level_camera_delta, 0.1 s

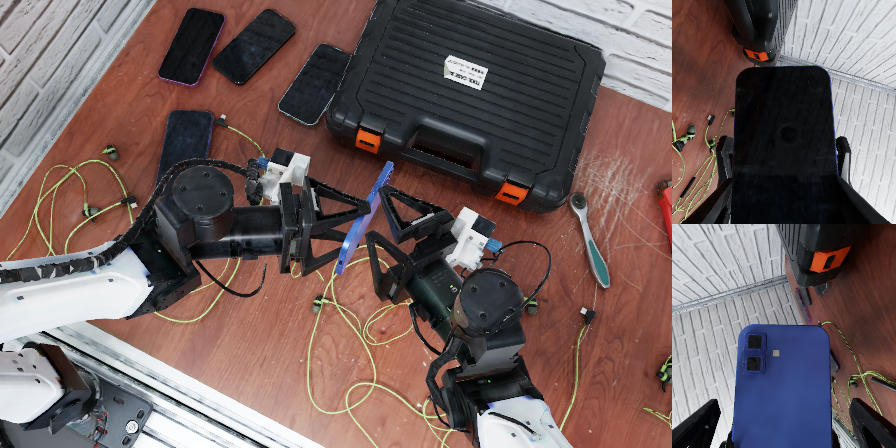R 64 603 199, -53 19 83, -11 95 -29, 95. L 27 594 188, 98 18 12, 14 -95 28, 72. Camera 758, 1 95 30, 100 -1 0

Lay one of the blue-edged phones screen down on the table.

R493503518499503500500 L500500500500500500459
